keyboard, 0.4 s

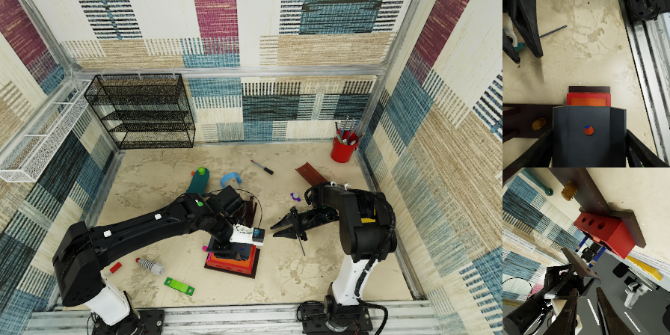R 66 757 354, -94 29 -20, 34 60 -72, 22. L -46 741 299, 41 91 -5, -20 3 -98, 72. Camera 881, -1 77 63, 100 2 0

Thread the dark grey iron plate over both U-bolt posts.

R> x1 L> d1 f3 j1 x41
